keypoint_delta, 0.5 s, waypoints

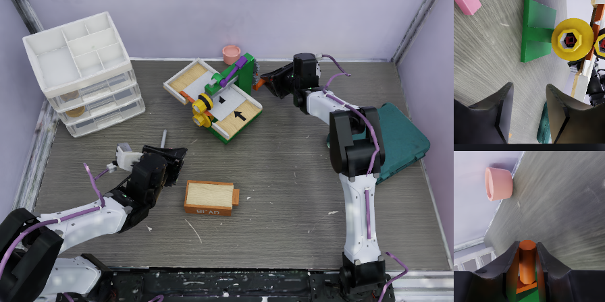R 129 917 775, -33 52 79, 39 84 -38, 17. L -121 869 471, 13 46 88, 28 -86 42, 36. Camera 980, 0 87 49, 100 0 0

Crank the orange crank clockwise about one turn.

R512456465549520504540492513 L499501500503495501500503498
